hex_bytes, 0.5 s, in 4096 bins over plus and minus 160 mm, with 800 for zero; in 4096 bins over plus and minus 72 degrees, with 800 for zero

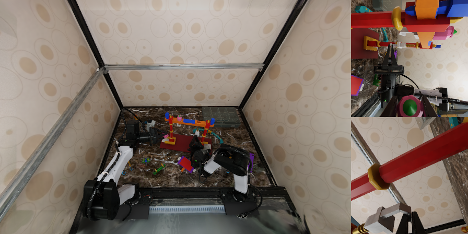R 138 747 452, 9 -2 100, -46 89 6, 3. L -62 632 399, 94 20 26, 20 -98 2, 27. Camera 897, 0 76 65, 100 0 0

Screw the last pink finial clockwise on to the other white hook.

8577EA84281382C7FDFFF80280B7FB801806808DB3
